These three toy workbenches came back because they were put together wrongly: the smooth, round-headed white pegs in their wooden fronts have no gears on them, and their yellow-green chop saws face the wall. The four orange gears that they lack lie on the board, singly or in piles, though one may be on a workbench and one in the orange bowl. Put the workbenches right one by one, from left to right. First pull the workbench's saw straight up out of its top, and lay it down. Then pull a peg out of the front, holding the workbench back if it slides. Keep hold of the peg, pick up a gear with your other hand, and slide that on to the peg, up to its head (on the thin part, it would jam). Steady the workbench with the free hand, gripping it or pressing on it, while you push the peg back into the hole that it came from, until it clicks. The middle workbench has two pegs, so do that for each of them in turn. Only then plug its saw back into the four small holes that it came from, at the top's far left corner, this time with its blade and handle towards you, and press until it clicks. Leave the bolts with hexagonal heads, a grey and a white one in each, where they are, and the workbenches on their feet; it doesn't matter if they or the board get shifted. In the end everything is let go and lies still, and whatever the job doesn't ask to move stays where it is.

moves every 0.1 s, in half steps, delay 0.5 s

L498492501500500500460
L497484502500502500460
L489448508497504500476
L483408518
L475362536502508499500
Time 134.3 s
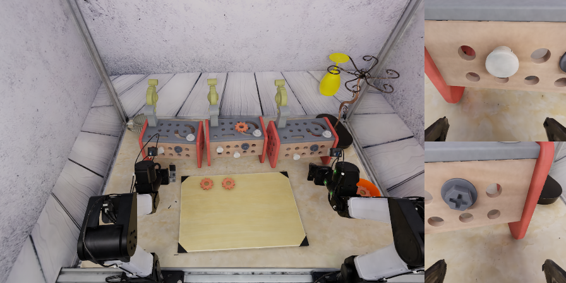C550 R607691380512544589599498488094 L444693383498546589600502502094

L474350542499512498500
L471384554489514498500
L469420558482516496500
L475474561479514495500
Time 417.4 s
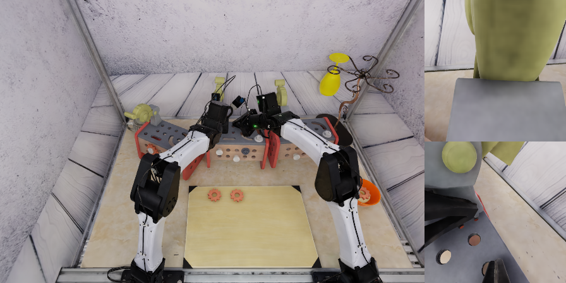C550 R519671418432556547556500583000 L502666422505551586600500494032

hold
hold
hold
hold
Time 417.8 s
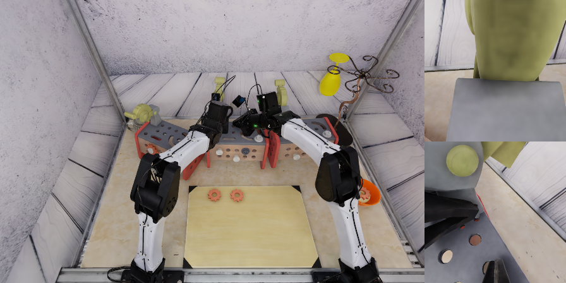C550 R519670418432556547557500582000 L502666422505551586600500494032

R498504501
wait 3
R501498502 L499494496500498500490
R503492500 L498492494497496500490
R506472498 L496478478494494499490
R508452494 L493466463494492499490
R510430490 L482458436492492499490
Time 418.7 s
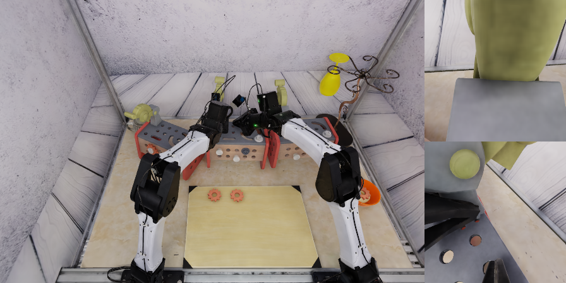C550 R519669418432556547557500582000 L502666422505551586600500494032

R513418488 L472446416492492499490
R515434486 L443456396485494494490
R515454486 L420478385476496491490
R512478489 L403508370464500482490
R510494493 L395526361455502476490
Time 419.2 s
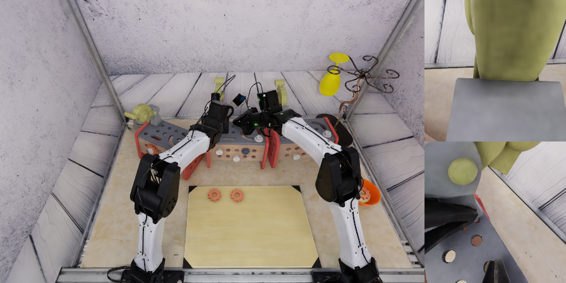C550 R519667417432556547557500582000 L503665420505553585600498495032

R506498495 L398540349452504469490
R505494496 L411542340451506464490
R504492499 L426554333453508460490
R504492499 L436564333455508459490
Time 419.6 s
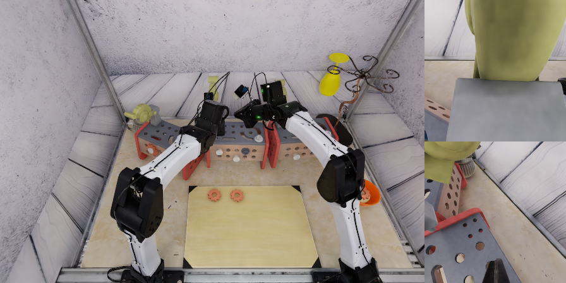C550 R520657417431554548557499582000 L497655406508555583600492496032

R504494499 L440582335456506458490
L445592339459508458490
R500504497 L453604346462508456490
R498502497 L460610353467510452490
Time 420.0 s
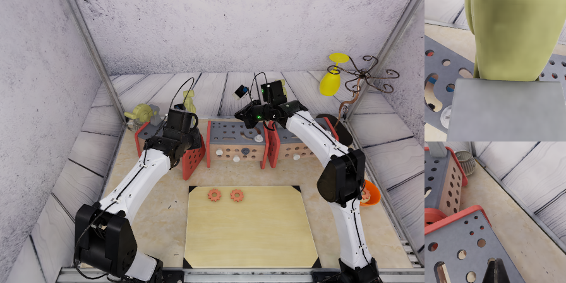C550 R520657416432556547557500582000 L479655385517566573597475500032

L484620375471510444490
L503624393477510435490
L535616429483510430490
L552600459493506430490
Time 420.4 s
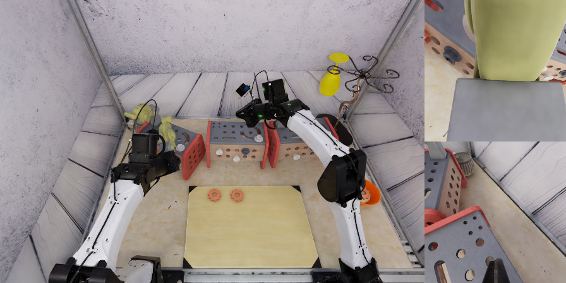C550 R521656416432556548557500582000 L464664362528572564590457509032

L556574488503506443490
L548556504508504454490
L531538512510502470490
L520534510510502480490
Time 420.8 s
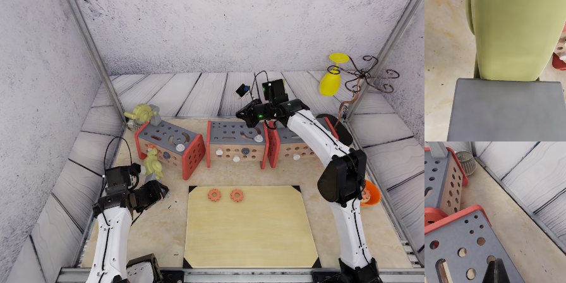C550 R521656416432556547557500582000 L456686343545570555572435525032

L515528504508504487490
L515528496504504489490
L516520491500506490490
L516516488498506491490
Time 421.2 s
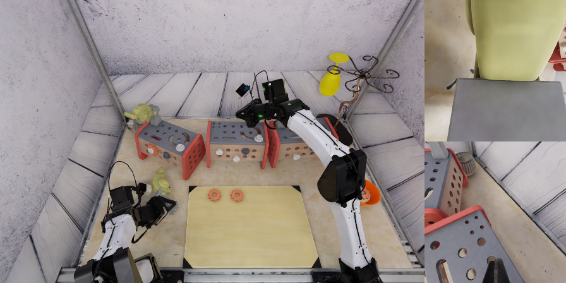C550 R521656416431556547556500583000 L462699341560560553556421526032

L516510485497506490490
L517510482497506490490
L517510480494504489490
L519510476492506489490
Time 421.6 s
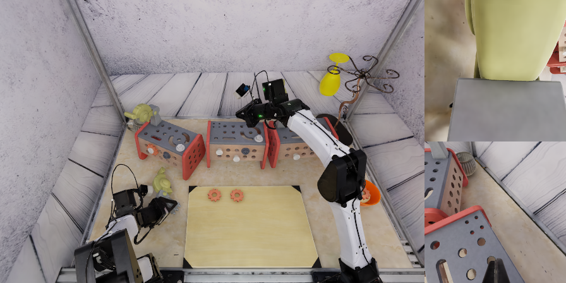C550 R521656416431556547556500583000 L462703343560557556554419523032

L519510476492506489490
L519510476492506489490
L518512477493506490490
L515510479492504493490
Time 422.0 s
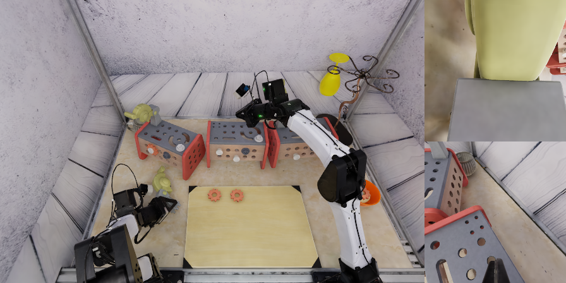C550 R521656416431556547556500583000 L461703345560555558555419521032

L509506488495502496490
L504500495
hold
hold
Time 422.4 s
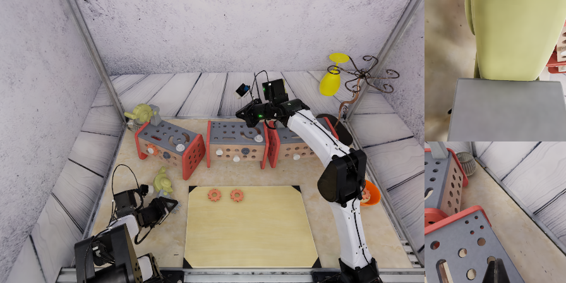C550 R521656416431556547556500583000 L462703344562554556553418521032

hold
hold
L498498504
hold
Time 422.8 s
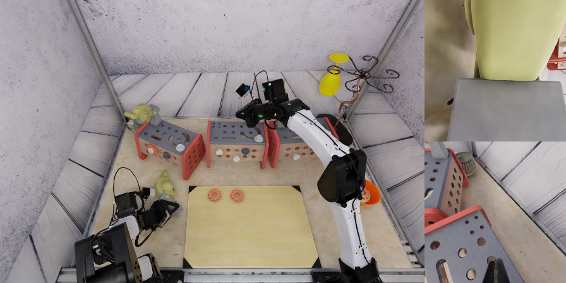C550 R521656416431556547556500583000 L464704342564555554551417523032

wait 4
R494506495498500497500 L497498502501500502520
R487510490496500495500 L497498502501500502520
R467528465489498486500 L498500501501500502516
R446550441479498475500
R436570423475498469500
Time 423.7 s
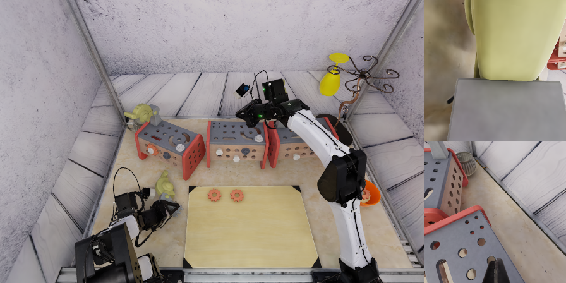C550 R521656416431556547556500583000 L464704341564555554551417523032

R439588418473498463500
R470602440473502467500 L498502501492500503500
R499600468479508471500 L498502504488500507500
R513582488485508479500 L492502499477500512500
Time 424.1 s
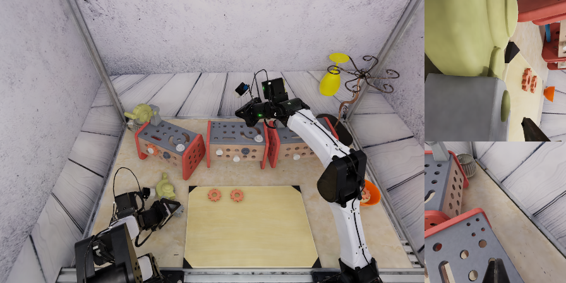C550 R519654414432556547556499583000 L464704342564555554551417523050

R522572499485510484500 L484504492466498518500
R519556498488508487500 L472506476466498518500
R516548498490506490500 L465508459469498515500
R515548496490506490500 L463496447476500508500
